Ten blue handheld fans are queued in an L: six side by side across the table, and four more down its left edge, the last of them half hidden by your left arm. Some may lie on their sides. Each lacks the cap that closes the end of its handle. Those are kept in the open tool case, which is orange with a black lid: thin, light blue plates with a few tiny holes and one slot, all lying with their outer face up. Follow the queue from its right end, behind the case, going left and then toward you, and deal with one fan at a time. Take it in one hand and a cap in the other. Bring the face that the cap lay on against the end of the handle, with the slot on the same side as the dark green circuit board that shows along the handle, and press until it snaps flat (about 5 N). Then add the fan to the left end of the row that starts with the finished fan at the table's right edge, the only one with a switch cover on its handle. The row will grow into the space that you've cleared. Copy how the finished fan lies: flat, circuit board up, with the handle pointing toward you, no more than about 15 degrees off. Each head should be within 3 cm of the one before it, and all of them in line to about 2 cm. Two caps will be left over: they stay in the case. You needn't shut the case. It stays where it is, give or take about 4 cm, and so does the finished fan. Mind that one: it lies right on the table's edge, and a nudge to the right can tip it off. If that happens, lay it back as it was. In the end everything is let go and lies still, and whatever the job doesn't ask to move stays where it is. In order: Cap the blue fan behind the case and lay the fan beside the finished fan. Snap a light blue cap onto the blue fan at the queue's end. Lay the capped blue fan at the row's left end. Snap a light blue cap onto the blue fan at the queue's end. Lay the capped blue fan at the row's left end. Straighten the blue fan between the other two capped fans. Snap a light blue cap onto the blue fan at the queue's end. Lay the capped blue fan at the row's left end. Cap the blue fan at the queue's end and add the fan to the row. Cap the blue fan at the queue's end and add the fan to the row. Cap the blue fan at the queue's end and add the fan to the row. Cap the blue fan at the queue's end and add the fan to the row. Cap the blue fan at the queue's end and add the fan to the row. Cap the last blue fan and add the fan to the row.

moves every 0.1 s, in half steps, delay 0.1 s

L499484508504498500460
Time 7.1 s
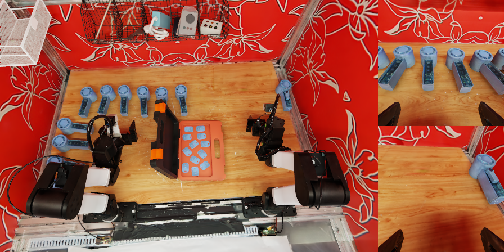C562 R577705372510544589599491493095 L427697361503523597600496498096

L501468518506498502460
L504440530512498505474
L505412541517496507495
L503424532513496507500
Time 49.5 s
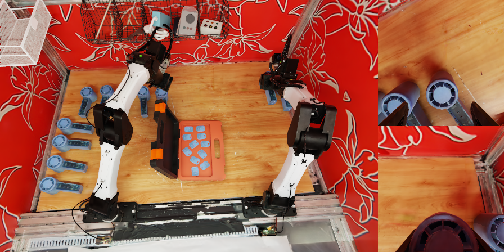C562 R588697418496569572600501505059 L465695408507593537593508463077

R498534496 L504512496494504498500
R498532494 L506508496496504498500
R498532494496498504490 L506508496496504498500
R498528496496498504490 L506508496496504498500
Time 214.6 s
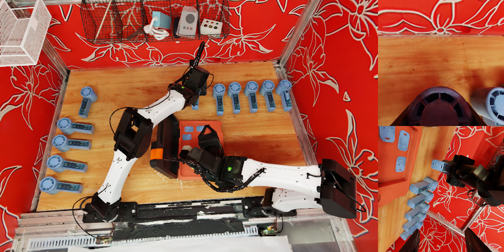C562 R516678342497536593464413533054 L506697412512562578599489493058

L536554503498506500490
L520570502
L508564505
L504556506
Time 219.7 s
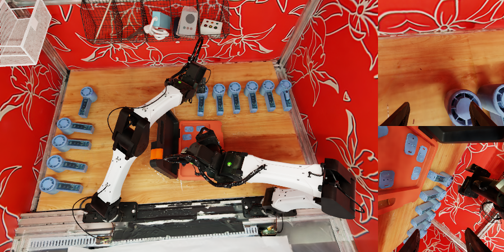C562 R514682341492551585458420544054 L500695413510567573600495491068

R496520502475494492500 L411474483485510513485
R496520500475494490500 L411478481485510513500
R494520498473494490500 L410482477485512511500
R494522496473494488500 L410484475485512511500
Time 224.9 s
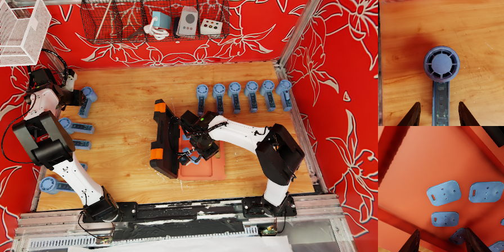C562 R512713333501600500437501578054 L374700394504583555600501492048

R496498502 L502504498
R496498504 L502504498
R498498504 L500504498
R498498504 L500504498
R498496504
R498496504
R498496504
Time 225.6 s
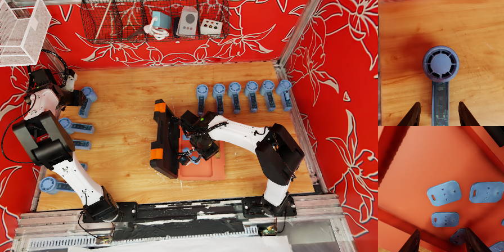C562 R512713333501600499437501578054 L374700394504583555600500492048

hold
hold
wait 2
R500512506502500502500 L502512504502502500500
R499524512 L501522512504504502500
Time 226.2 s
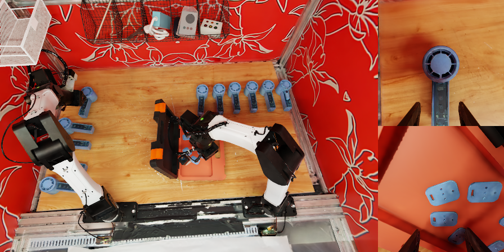C562 R511713334500600500437500578054 L374701394504583555600500492048

R497528510 L501540516
R502530506 L500546520504502500500
R504526500 L501532518
R506522498 L500524520
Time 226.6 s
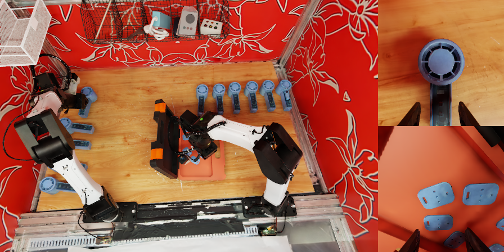C562 R510715335499600501437499577054 L374708394505584554600500491048

R506522496 L500514520506500502500
R508524497 L500514520
R508524495 L503516516
R508520497 L505514514
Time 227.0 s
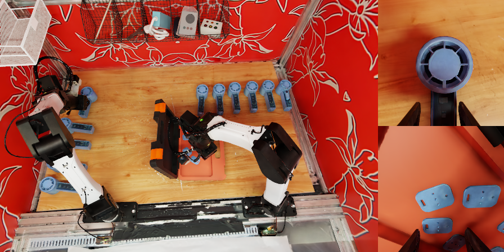C562 R510716335499600501437498577054 L373712396504584555600500491048

R508520495 L505512512
R508520495 L505512512
R510522495 L507514511500500500500
R508520495 L507514511
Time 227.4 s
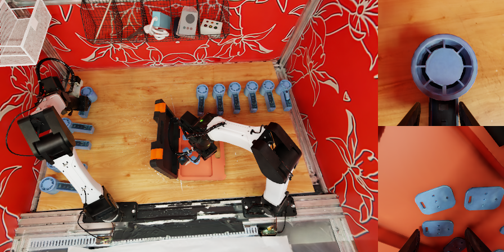C562 R510717335499600501437498577054 L373714396505583555600500491048

R508518495 L505508508
R508516495 L503500508
R508516495 L501494510
R508514495 L501492510
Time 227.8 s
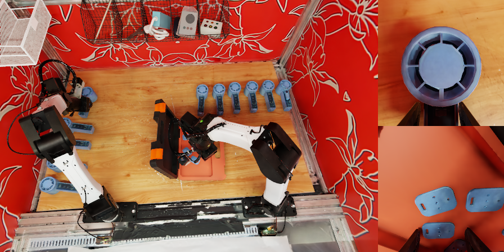C562 R510717335499600501437498577054 L374717396505584554600500491048

R508514495 L501492508
R508512497 L501494508
R504508498 L501494508
R502504500 L500494506
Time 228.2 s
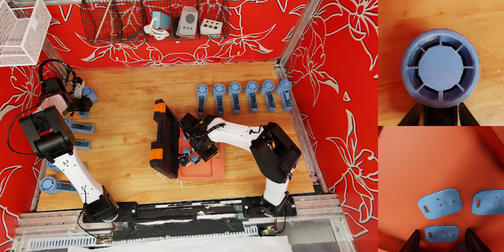C562 R511719334499600501437499577054 L374716397505584554600500491048

R502504500 L498494504
R502504500 L496496502
R502504500 L496496502
R502504500 L496496502
R502504500 L498496502
R502504500 L498496502
R502504500 L498496502
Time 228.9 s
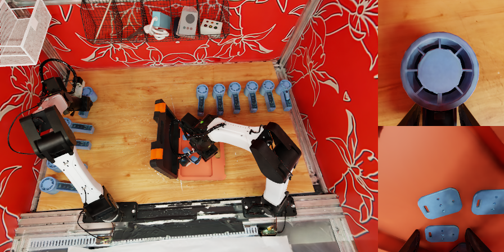C562 R511719334499600501437499578054 L374716397505584554600500491048

R502504500 L500496502
R502504500 L498496502
R502504500 L498496502
R502504500 L498496502
R502504500
R502504500
R502504500
R502504500
R502504500500502498478 L500500500500500500460
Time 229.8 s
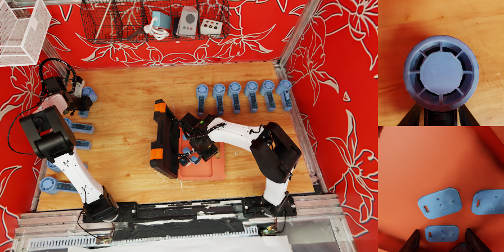C562 R511719334499600500437499578054 L374716398505584555600500491048

R502504500500502498478 L502500500500500500460
R500504502500502498487 L500500500500500500471
R500504502500500498494 L500500500500500500471
R500504502500500498494 L500500500500500500471
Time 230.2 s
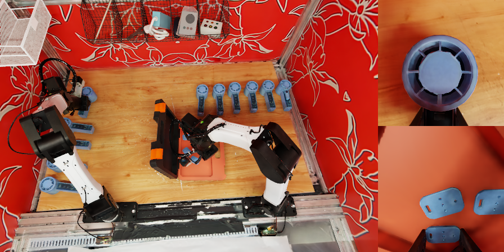C562 R512719334499600500437500578039 L374716398505584555600500491029

R500504502502500500494
R498472502502504500504 L501466486
R500440500500506500500 L500432474498500498490
R491420507505516512500 L503410468
R481402517510526525500 L501390468
R475400518515536535500 L502388480512484497490
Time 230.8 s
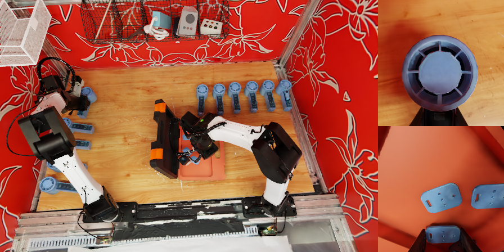C562 R512716335499600500440499580039 L375711395506585552600499491029

R471402516515540541500 L509402489519470491490
R467410513513540543500 L537426487519460485490
R469420510511542545500 L562446483520456481490
R469420512508542547500 L579448486522458480490
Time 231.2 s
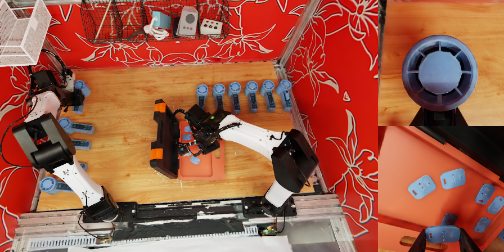C562 R510705337485598509457485589039 L377699392501581558600496504029

R467418511510542549500 L581438494528458480490
R463414515510540551500 L568426501532458480490
R459414515510540553500 L562422501534458479490
R459412515508540555500 L560422499534460477490
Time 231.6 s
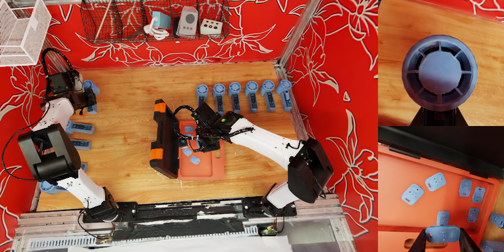C562 R508698339470594517479476595039 L391693390499577564597485521029

R459410517508540555500 L563424495534462477490
R457406517506538557500 L563424493534464475490
R455402516505538559500 L561424493536466473490
R455400516505536561500 L559424491536468471490
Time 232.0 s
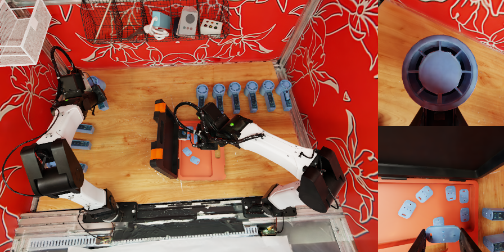C562 R504691340457586526503472596039 L404684389497568573590470532029

R455398516505536561500 L557424486535468469490
R453394514505534563500 L559424485535470465490
R453390514505534565500 L560424483535472463490
R451388512505530565500 L558428480533474460490
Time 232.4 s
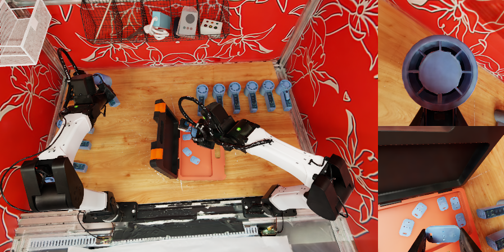C562 R501684342445576535527476593039 L416676386498558581580452537029

R449382512505530567500 L558430478531474458490
R451378512505528567500 L558434474530476456490
R453374512505528569500 L558436472530476454490
R457370513505528569500 L558438470528478452490
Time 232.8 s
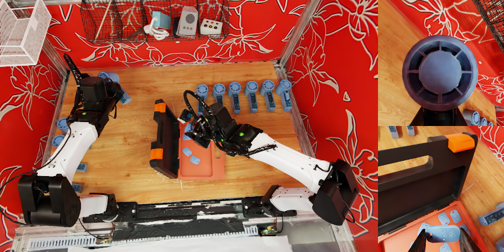C562 R496677344435563543545486588039 L428667383501549587565433536029

R461366513506526571500 L557440468526480450490
R463364513506526571500 L557444466524482446490
R467360511506524573500 L557446464520482445490
R467356511506524573500 L561452465518484443490
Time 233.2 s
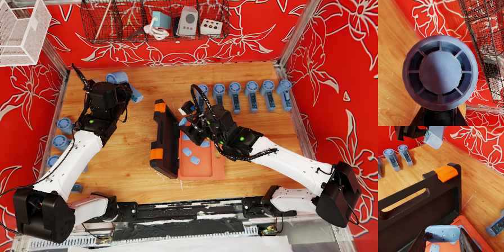C562 R491668346428547550558501582039 L440660378507540592545417533029

R473354510506522573500 L559456466514486445490
R481370507509516561500 L534468475511486457490
R481390507510512549500 L526474478509490465490
R479408506509508539500 L522478480508492471490
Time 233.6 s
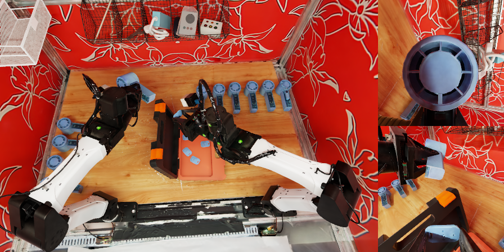C562 R487658348424531557564516575039 L451656373513534593524408530029

R475416506509506533500 L526480478508494475490
R475424508510504529500 L526480478508496479490
R477422506510502527500 L520480481507496483490
R480414504512502527500 L511482485507496485490
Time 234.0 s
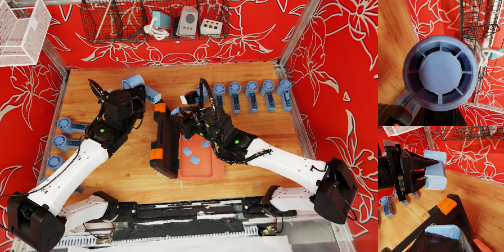C562 R485658349424527559565521573039 L456654370516532593513406530029

R480410502514502527500 L507482487507496487490
R482410501514502527500 L503484490507496489490
R482414501514500523500 L503484490507498490490
R482418505512500521500 L505484490507498492490
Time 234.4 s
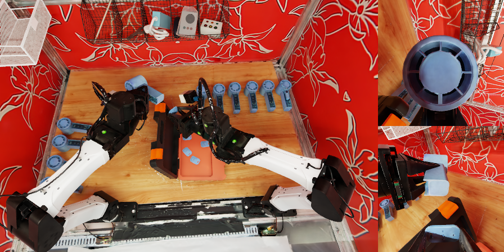C562 R483657350424525560565523573039 L459654369518532593508405531029

R479420506512500521500 L509482489507500492490
R482422503512500521500 L507482489509498493490
R488422499512500521500 L499482492508498495490
R490418497512500521500 L494482494508496497490
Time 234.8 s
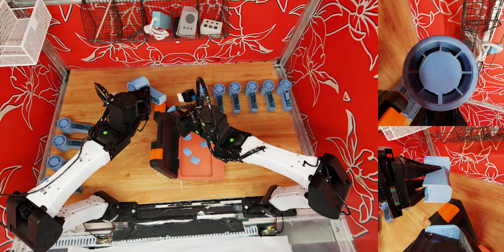C562 R482657351424525560565523573039 L461654368520531593506405531029

R490418497512500521500 L492484495508496497490
R490418497513500519500 L492484495508496497490
R490418497513500519500 L492484495508496497490
R492428497513500517500 L494488496506498498490
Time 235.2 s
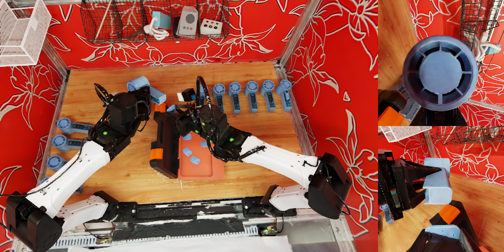C562 R481655351423523560564524573039 L461653368519530593505405530029

R498450496509500513500 L496494498
R502474496504500506500
R504486496
R502490498
